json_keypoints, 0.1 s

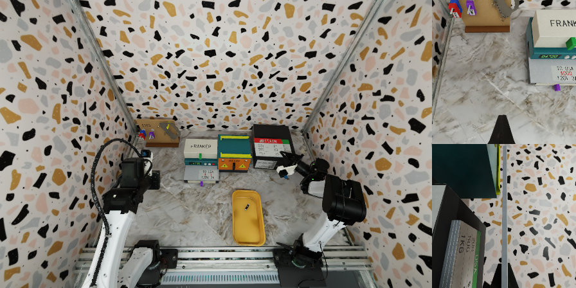R 434 -297 172, 76 65 -1, 2 -1 100, 4. L 268 305 248, 71 0 -71, 0 -100 0, 0. Camera -100 59 905, 63 -2 -78, -1 -100 2
{"right": {"points": [342.4, -374.2, 174.0, 433.7, -296.6, 160.3, 434.3, -296.8, 184.5]}, "left": {"points": [183.3, 304.7, 332.6, 268.3, 294.5, 247.9, 268.3, 314.5, 247.8]}}

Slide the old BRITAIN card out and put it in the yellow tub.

{"right": {"points": [295.3, -345.4, 223.3, 385.8, -267.9, 205.5, 387.8, -268.3, 225.4]}, "left": {"points": [183.1, 304.7, 332.7, 268.0, 294.5, 248.0, 268.0, 314.5, 247.9]}}
